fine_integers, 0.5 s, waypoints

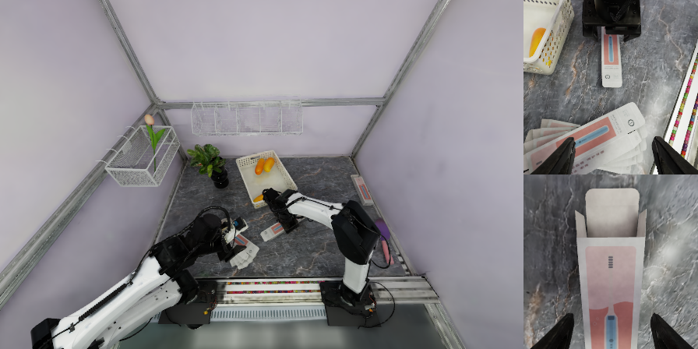R 274 -91 37, 11 -16 -98, -86 -51 -2, 73. L 154 115 159, 34 -60 -72, -87 -50 0, 67. Camera -47 22 791, 64 1 -77, 1 -100 0
27416,-9068,3740,26472,-15083,2728,7284,15353,11475,15939,22571,-13025,9093,6720

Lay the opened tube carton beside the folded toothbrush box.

27594,-9252,2131,26246,-14725,2463,7182,15353,11475,15939,22571,-13025,9093,6618
